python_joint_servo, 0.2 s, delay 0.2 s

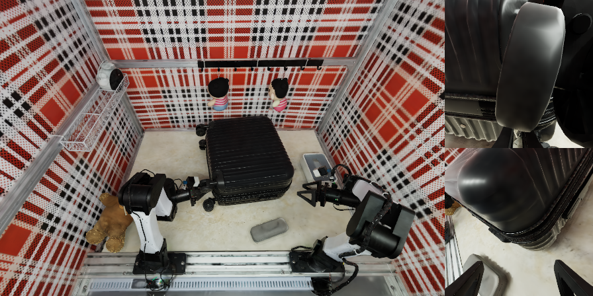R joints -33 85 45 -63 -65 -73, 249 -287 140, 43 80 -42, 65 -60 -47, 81. L joints -5 111 17 83 68 11, 280 122 103, 29 -96 -7, -96 -29 0, 8. Camera -121 55 878, 64 0 -77, -1 -100 -1
right.servo_j([-0.582, 1.480, 0.788, -1.100, -1.130, -1.281])
right.gripper.move(0.081)
left.servo_j([-0.087, 1.940, 0.295, 1.450, 1.185, 0.196])
left.gripper.move(0.008)

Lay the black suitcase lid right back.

right.servo_j([-0.614, 1.620, 0.801, -1.205, -1.237, -1.019])
right.gripper.move(0.085)
left.gripper.move(0.000)
